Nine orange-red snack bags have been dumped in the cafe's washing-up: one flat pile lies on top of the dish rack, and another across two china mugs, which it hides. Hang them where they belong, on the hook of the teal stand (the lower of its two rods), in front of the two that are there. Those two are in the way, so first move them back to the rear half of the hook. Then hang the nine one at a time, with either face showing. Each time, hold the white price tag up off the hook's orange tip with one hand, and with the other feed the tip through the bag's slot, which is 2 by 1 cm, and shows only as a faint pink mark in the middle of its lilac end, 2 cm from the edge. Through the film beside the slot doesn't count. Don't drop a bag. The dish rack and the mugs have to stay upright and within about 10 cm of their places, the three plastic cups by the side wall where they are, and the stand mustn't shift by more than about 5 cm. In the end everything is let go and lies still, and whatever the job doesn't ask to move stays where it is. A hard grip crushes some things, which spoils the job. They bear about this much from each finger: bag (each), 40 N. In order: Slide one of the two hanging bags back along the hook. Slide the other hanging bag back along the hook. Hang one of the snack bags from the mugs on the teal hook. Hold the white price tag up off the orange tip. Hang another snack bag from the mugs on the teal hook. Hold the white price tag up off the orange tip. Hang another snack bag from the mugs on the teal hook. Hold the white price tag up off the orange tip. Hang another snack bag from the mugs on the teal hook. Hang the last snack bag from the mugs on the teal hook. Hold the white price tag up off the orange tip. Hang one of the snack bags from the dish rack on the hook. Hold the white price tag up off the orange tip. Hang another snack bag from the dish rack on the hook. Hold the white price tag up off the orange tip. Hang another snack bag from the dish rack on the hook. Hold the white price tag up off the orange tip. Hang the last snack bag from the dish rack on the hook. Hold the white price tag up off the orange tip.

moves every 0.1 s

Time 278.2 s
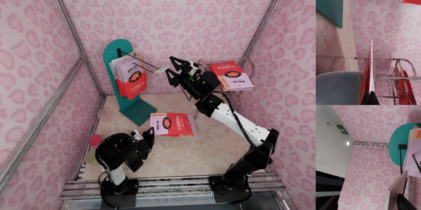C550 R510582380434466568476594524069 L488687362528507596500400507003

L500503499
L500503499
L500502499
L500502499
L500491499
L500480500
L499467499500500503500
L498457499502501503500
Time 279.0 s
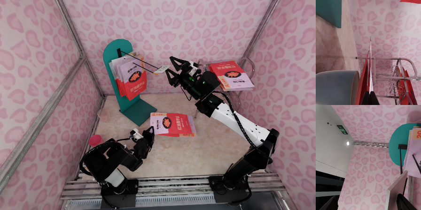C550 R510582380434466568476594524069 L488683361528510595504401509003

L494446497506502507500
L491437496509504510500
L490425494512506514500
L487415494515507516500
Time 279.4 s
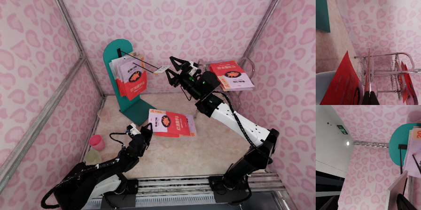C550 R510582380434466568476594524069 L486668359531511594520402505003

L488412493516508518500
L489411493517509518500
L493414494518510517500
L495415494520511517500
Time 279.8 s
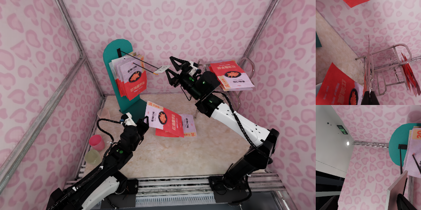C550 R510582380434466568476594524069 L482650358536514592544410496003

L498419495521512516500
L500419496523512515500
L504422498525512514500
L507424501526512514500
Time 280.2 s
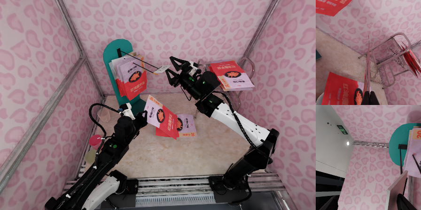C550 R510582380434466568476594524069 L482639359543516589562423484003

L509429504527512515500
L508429505528512515500
L508428505529512515500
L509426505530512515500
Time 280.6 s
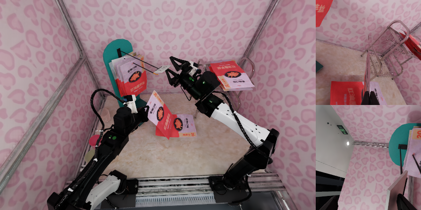C550 R510582380434466568476594524069 L486633362551520584574441469003

L509425504530512515500
L509425504530512515500
L507427505530511515500
L507429505530511516500
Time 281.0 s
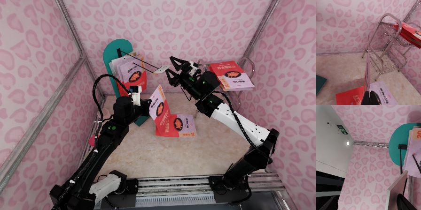C550 R510582380434466568476594524069 L490624366557521579580462453003

L507431506530511516500
L508433506530511516500
L510438512526509511500
L510443515523506505500
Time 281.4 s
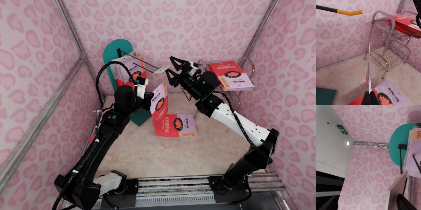C550 R510582380434466568476594524069 L494617370562524575579483441003

L509447517520504500500
L507450514519502498500
L504448507519502496500
L502441509519502494500
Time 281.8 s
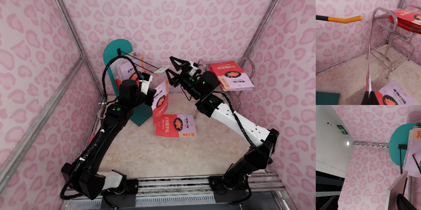C550 R510582380434466568476594524069 L497618376562528574578488439003

L500434514519501493500
L500435513519501492500
L497440508519501492500
L494447501518500493500
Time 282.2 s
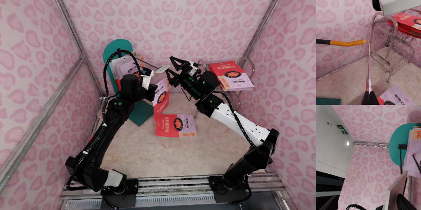C550 R510582380434466568476594524069 L498614380563527573578488438003

L495447498518501493500
L496447498518501493500
L496447498518501492500
L496448499518500492500
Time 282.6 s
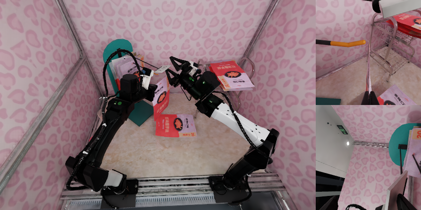C550 R510582380434466568476594524069 L498614379563527573577488438003

L495448499518500492500
L496450499517500493500
L497454498516500493500
L499462498514500494500
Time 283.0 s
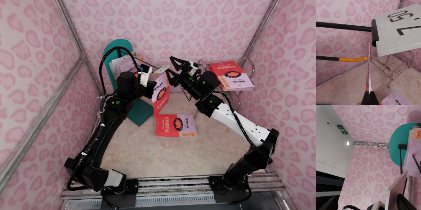C550 R510582380434466568476594524069 L497608380563521574577490437003

L500472498512500495500
L500478498509500496500
L500484499507500497500
L500491500504500498500
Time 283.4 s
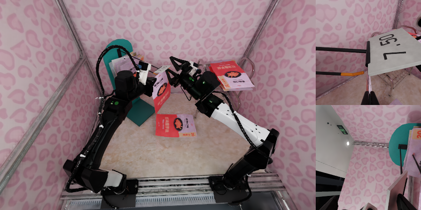C550 R510582380434466568476594524069 L497601379564512576577493436003

L500498501
L500502501
L500505501
L500505501
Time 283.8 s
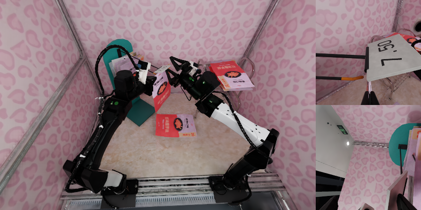C550 R510582380434466568476594524069 L497600379565510576576494436003

L500506501
L500505501
L500505501
L500505501
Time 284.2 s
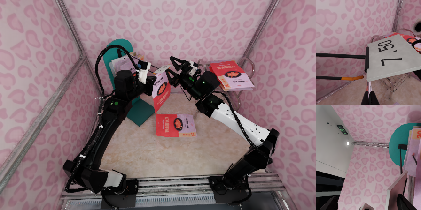C550 R510582380434466568476594524069 L497600379565510576576493436003

L500505501
L500505501
L500504501
L500502501
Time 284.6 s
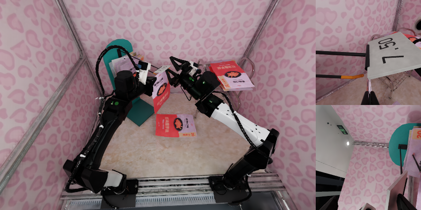C550 R510582380434466568476594524069 L497601379564510576576493436003

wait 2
L499500502
L498499504500499501500
L495499506500498501500
L492499507500497500500
L490498508500497500500
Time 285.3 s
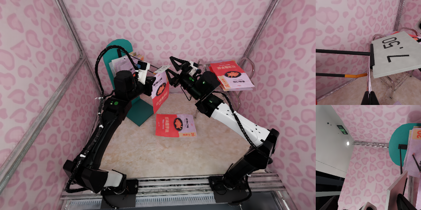C550 R510582380434466568476594524069 L496601380564511576577493437003

L490498508501497500500
L490499510
L489501512501497500500
L488502514501496501500
